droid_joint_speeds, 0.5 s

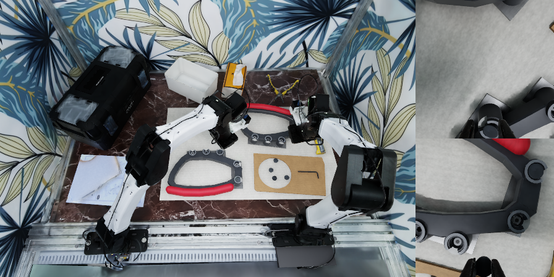R joints -8 89 55 -33 -7 -18, 346 -335 78, 38 7 -92, 18 -98 1, 16. L joints -49 133 117 -64 2 10, 327 -70 69, 7 -16 -98, -85 -52 2, 24. Camera -114 6 887, 49 -1 -87, -4 -100 -1

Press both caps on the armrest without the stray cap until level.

[-0.13, 0.27, 0.23, 0.02, -0.05, -0.11, 0.98, -0.01, 0.14, 0.21, -0.15, -0.02, -0.01, 0.75]
